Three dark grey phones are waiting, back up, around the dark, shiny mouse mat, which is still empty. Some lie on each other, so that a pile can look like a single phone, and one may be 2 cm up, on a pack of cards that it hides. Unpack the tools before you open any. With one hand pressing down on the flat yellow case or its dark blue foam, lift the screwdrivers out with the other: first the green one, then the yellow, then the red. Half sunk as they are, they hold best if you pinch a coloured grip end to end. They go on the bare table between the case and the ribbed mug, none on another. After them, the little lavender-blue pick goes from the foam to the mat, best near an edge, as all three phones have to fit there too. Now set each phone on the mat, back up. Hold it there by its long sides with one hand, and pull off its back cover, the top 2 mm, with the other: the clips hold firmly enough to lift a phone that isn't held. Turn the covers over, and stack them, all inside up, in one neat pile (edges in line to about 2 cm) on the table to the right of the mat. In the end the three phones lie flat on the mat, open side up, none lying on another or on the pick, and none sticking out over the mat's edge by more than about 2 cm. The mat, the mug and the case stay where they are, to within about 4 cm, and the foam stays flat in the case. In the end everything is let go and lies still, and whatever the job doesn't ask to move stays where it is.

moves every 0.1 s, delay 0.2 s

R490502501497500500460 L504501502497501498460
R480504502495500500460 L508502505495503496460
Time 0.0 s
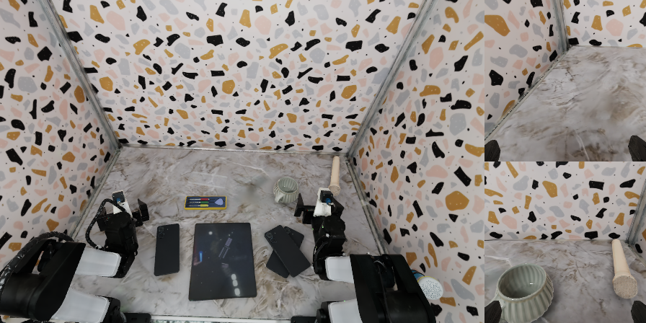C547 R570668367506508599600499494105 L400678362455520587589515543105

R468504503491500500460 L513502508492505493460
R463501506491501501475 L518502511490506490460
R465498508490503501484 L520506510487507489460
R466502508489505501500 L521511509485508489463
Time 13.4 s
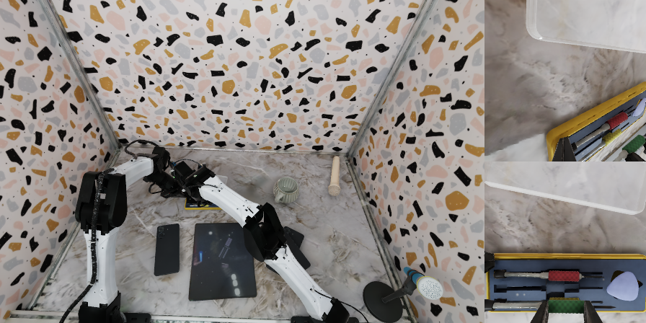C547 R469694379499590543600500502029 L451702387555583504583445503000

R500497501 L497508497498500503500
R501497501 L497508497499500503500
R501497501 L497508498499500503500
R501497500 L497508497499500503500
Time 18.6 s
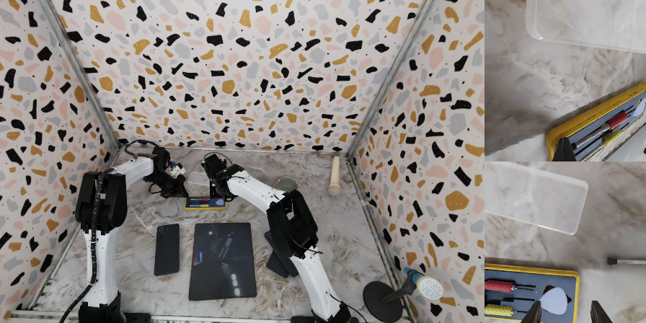C547 R486691384492589544599504509041 L451702387555583504583445503000

R476501484499506496500 L497508497499500503500
R483503485499506495500 L497508497498500503500
R489503487499506495500 L497508497498500503500
R497501492500505495500 L497507497498500503500
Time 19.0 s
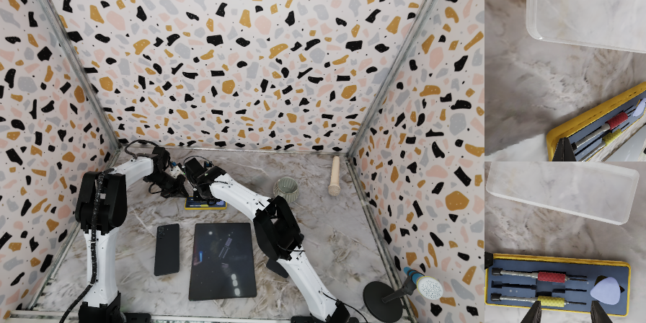C547 R473691379492589545600506507041 L451702387555583504583445503000

R501504495500505495500 L497508497499500503500
R503507496500504495500 L497507498499500503500
R501508498501504496500 L497507497499500503500
R500509496501503496500 L497508497498500503500
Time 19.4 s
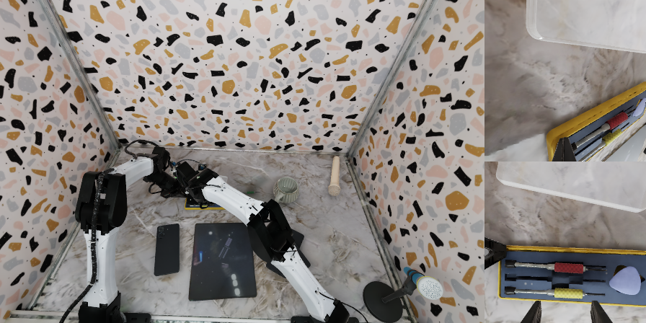C547 R469692377493590544600505505041 L451702387555583504583445503000

R500507496501502496500 L497508497498500503500
R501506498501502497500 L497508497499500503500
R502508500502502497500 L497507497499500503500
R503509501502502497500 L497508497499500503500
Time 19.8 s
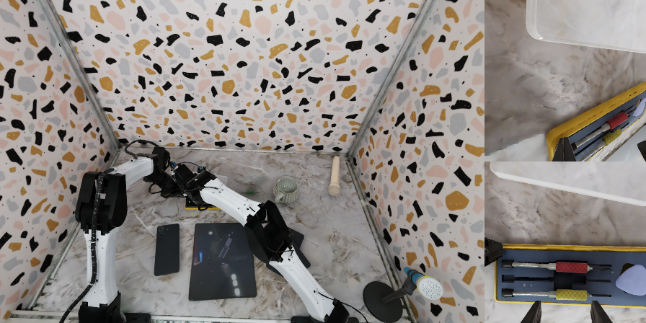C547 R468694376495590543600504504041 L451702387555583504583445503000

R503509500502502497500 L497508496498500503500
R504507500501502497500 L497508497498500503500
R503504500502502497500 L497508497498500503500
R503503500502502497500 L497508497499500503500
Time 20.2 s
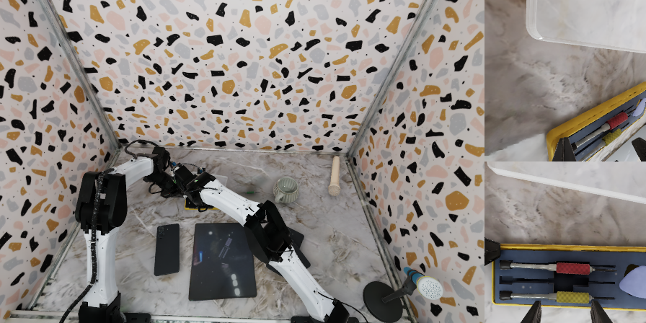C547 R468696376495590543600504504041 L451702387555583504583445503000

R504503500501502497500 L497507497499500503500
R504504500501502497500 L497508497499500503500
R504504499501502497500 L497508497498500503500
R503503499500501497500 L497508497498500503500
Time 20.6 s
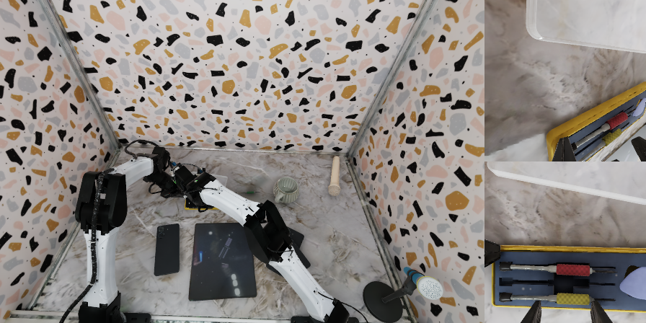C547 R468696376495590544600504503041 L451702387555583504583445503000

R502503498 L497508497498500503500
R502502498 L497507497499500503500
R501498500 L497507498499500503500
R500495501 L497508497499500503500
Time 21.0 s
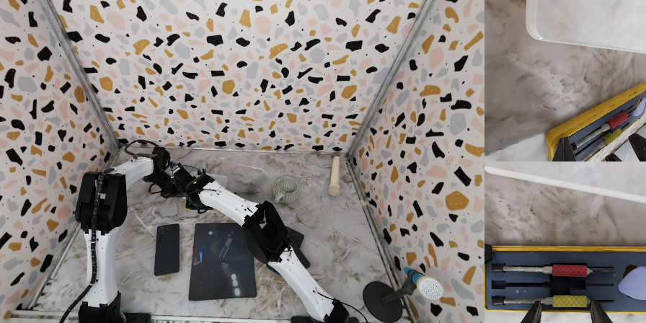C547 R469698376498590544600501502041 L451702387555583504583445503000

R499494501 L497508497499500503500
R499495501 L497508497498500503500
R499495501 L497508497498500503500
R499496501 L497508497498500503500
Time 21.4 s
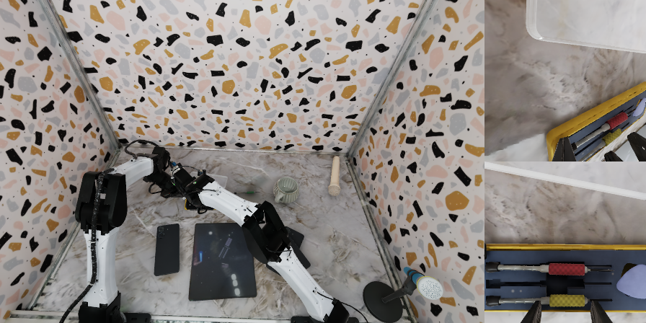C547 R469698376499590544600500502041 L451702387555583504583445503000

R499496501 L497508497499500503500
R499498501 L497507498499500503500
R500498501 L497508497499500503500
L497508497498500503500
L497508497498500503500
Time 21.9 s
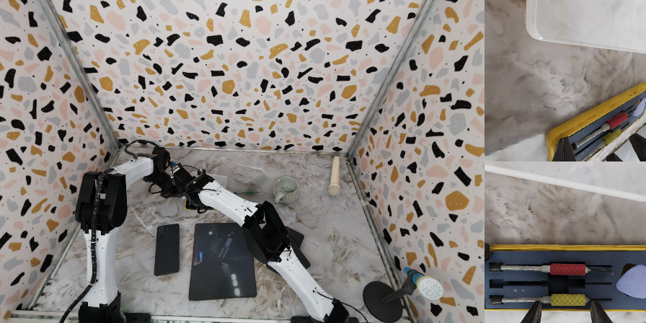C547 R469697376498590544600501502041 L451702387555583504583445503000

L497508497498500503500
R501501500 L497508497499500503500
R502503500 L497507498499500503500
R503505500500501500500 L497507497499500503500
R503507499 L497508497498500503500
R502506500 L497508497498500503500
R501504501 L497508497498500503500
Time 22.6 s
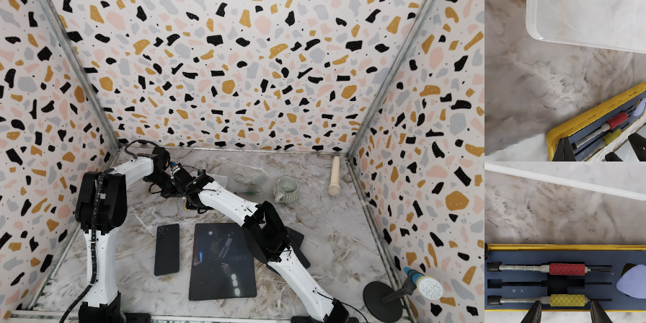C547 R469698376499590543600500502041 L451702387555583504583445503000

R500502502 L497507497499500503500
R500502501 L497508498499500503500
R501503500 L497507498499500503500
R502504499 L497508497499500503500
